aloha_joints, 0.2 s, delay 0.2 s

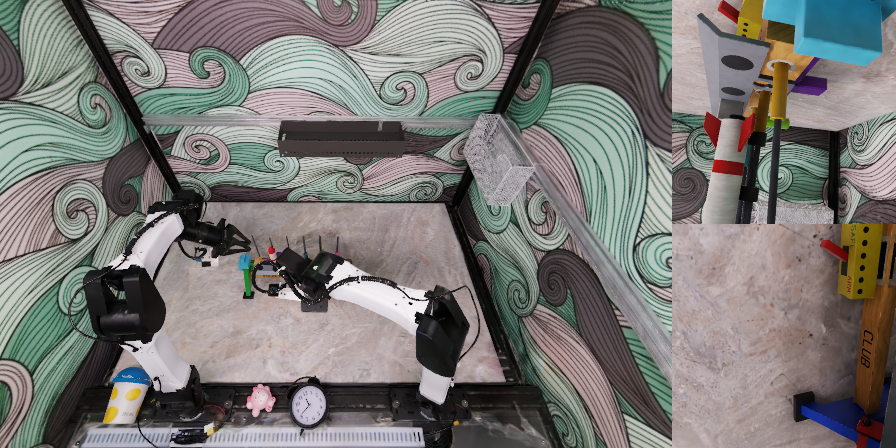R joints 58 102 89 -63 14 -34, 237 -2 161, 33 7 -94, 94 -1 33, 39. L joints 4 104 91 -68 49 -107, 371 201 209, 16 -75 -65, 96 26 -6, 24. Camera -134 -53 896, 65 -1 -76, 0 -100 1
[0.077, 1.810, 1.583, -1.183, 0.854, -1.870, 0.26, 1.013, 1.781, 1.545, -1.099, 0.241, -0.586, 0.42]

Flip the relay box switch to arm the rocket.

[0.077, 1.810, 1.583, -1.183, 0.854, -1.870, 0.26, 1.193, 1.920, 1.608, -1.026, 0.554, -0.338, 0.43]
